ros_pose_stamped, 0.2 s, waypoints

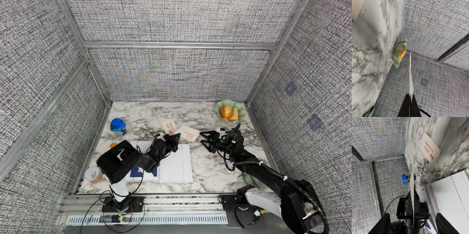R 290 -113 173, 59 75 -31, -27 -18 -95, 57. L 333 15 134, 77 -64 -10, 27 18 95, 1. Camera -141 52 868, 64 -2 -77, -2 -100 2
right_pose: {position: {x: 0.2899, y: -0.1131, z: 0.1732}, orientation: {x: -0.750, y: 0.305, z: -0.162, w: 0.564}}
right_gripper: {position: 0.0574}
left_pose: {position: {x: 0.3334, y: 0.0153, z: 0.1342}, orientation: {x: 0.613, y: 0.417, z: 0.186, w: 0.645}}
left_gripper: {position: 0.0009}

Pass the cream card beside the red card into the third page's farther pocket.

right_pose: {position: {x: 0.3028, y: -0.0942, z: 0.1643}, orientation: {x: -0.751, y: 0.304, z: -0.161, w: 0.564}}
right_gripper: {position: 0.0497}
left_pose: {position: {x: 0.3344, y: 0.0149, z: 0.1347}, orientation: {x: 0.612, y: 0.418, z: 0.187, w: 0.645}}
left_gripper: {position: 0.0000}
